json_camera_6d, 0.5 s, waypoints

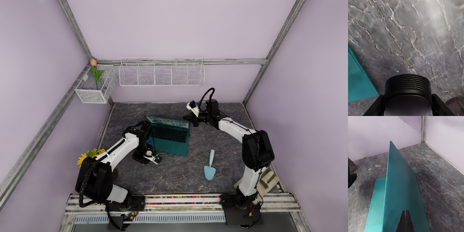R 68 12 888, -90 3 43, 30 -66 69, 0. L -172 243 837, -1 64 76, -45 68 -58, 58. Camera 900, 0 -63 -78
{"right": {"position": [0.068, 0.012, 0.888], "rotation": [-0.306, -0.752, -0.584, 0.303, -0.659, 0.689], "gripper": 0.000}, "left": {"position": [-0.172, 0.243, 0.837], "rotation": [0.891, 0.355, -0.284, -0.454, 0.678, -0.579], "gripper": 0.058}}

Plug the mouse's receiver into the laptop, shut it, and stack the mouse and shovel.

{"right": {"position": [0.044, 0.170, 0.919], "rotation": [-0.776, -0.602, -0.189, 0.395, -0.697, 0.599], "gripper": 0.000}, "left": {"position": [-0.172, 0.243, 0.837], "rotation": [0.891, 0.355, -0.283, -0.454, 0.678, -0.579], "gripper": 0.018}}
